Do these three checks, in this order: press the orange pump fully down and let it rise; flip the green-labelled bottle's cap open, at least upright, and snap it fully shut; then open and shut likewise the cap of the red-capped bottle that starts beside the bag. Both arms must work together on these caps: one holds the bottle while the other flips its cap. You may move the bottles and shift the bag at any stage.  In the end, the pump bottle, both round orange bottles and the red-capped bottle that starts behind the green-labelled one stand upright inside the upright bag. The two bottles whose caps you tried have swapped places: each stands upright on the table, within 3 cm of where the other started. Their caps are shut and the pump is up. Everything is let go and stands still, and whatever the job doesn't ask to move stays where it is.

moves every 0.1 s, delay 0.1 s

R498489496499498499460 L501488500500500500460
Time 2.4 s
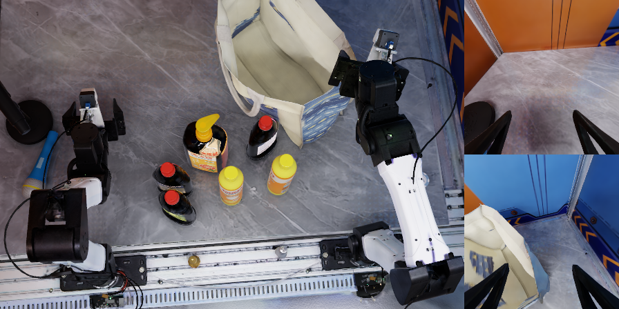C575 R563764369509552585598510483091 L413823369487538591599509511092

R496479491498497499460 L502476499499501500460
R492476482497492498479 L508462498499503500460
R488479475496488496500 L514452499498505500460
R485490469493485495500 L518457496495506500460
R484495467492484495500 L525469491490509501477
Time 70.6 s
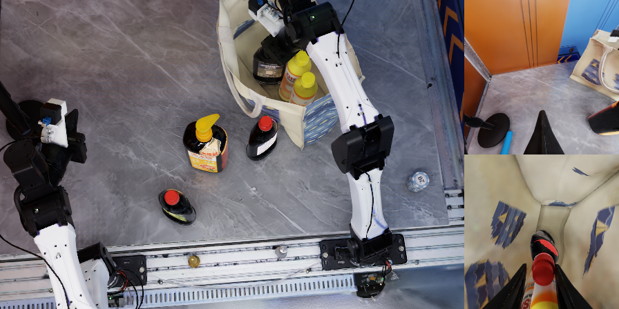C575 R521786387473592528574502567039 L415779348522532592597499477000

R501432476510510506500
R493446472508510505500
R484452468508510504500
R481454466510510503500
R489463477509509503500
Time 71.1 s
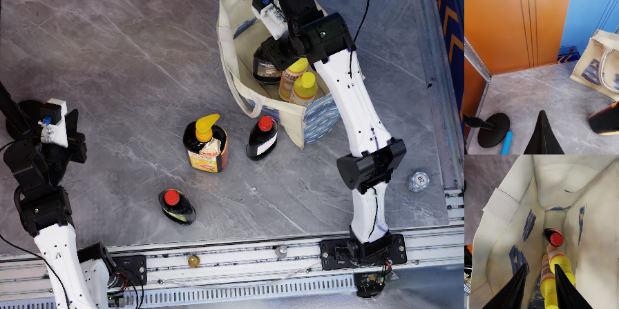C575 R516773377472590534579501562039 L415779348522532592597499477000

R490470479509510502500
R487475479509511502500
R483475475510512502500
R484472482511509504500
R486470483512511506500
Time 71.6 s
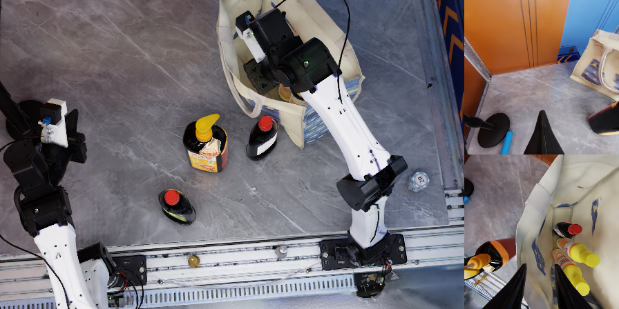C575 R507769363475590537582499558039 L415779348522532592597499477000

R487472482513512506500
R484474476513513506500
R485474482512510506500
R487476483513512508500
R489481483513513508500
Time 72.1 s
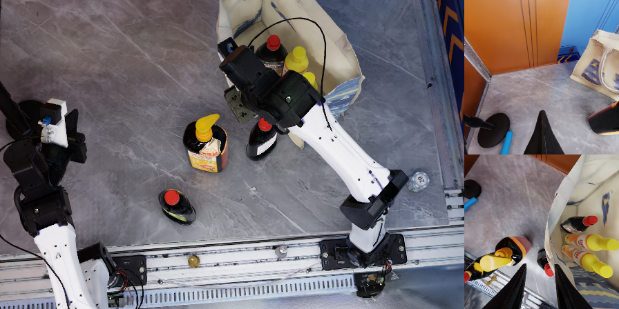C575 R500768351478588543586496552039 L415779348522532592597499477000

R487484476513514508500
R486479483513511510500
R486481485514512511500
R486486486515513511500
R484490481515513511500
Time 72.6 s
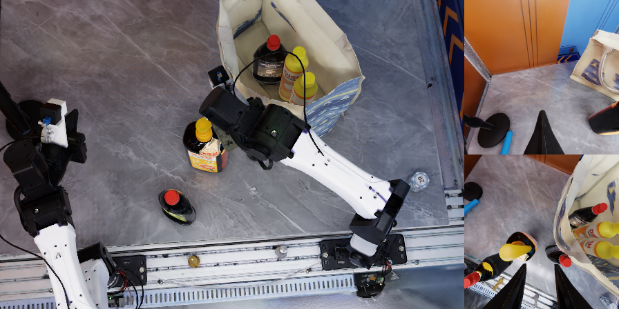C575 R495772339482585550590493544039 L415779348522532592597499477000

R484486486514510512500
R485489493514512513500
R485492498515513514500
R485494498515512513500
R483492497514510513500
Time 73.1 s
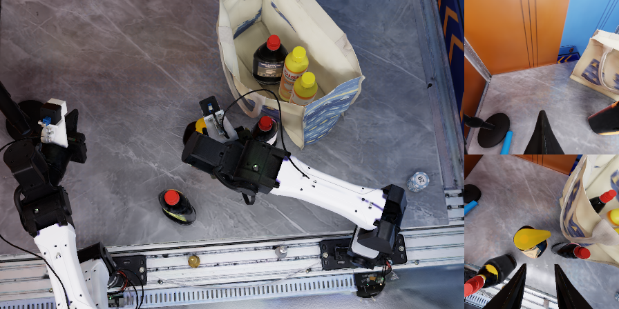C575 R489780329484580557592491538039 L415779348522532592597499477000

R486486501513510513500
R488486508511509513500
R490488511510508511500
R491490512509507509500
R491489511509505509500
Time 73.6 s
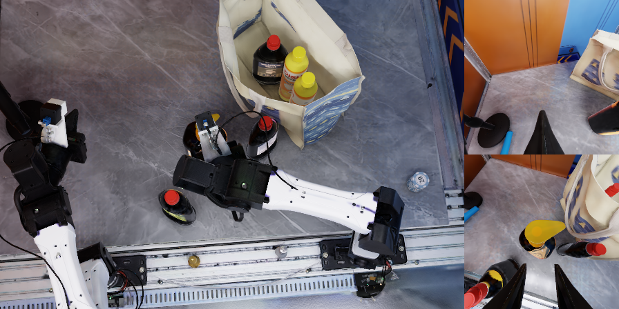C575 R486783328484576563595494532039 L415779348522532592597499477000

R490490510508505508500
R491492510508504507500
R490491510508504507500
R491492509507504507500
R492489508507503506500
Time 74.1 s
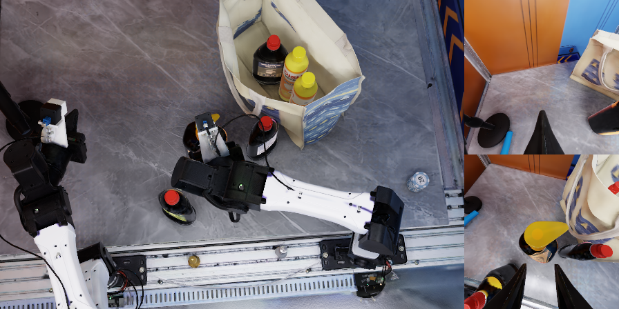C575 R485785329484574565595495530039 L415779348522532592597499477000

R493488508506503506500
R493487508506503506500
R494487508506503505500
R494488508506503505500
R495489506505502504500
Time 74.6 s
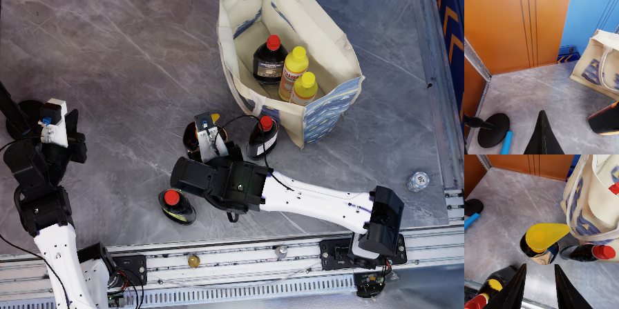C575 R484784330483573567596496529039 L415779348522532592597499477000

R496491504504502503500
R497493502502501502500
R498494501
R498495501
R500497500
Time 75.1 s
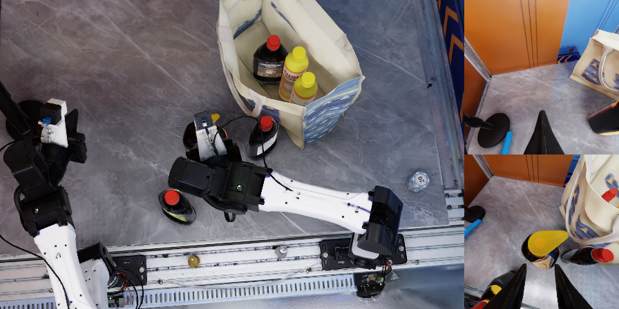C575 R483782331482570569596498527039 L415779348522532592597499477000

hold
hold
hold
R499507507500500500517
R497513513500500500517
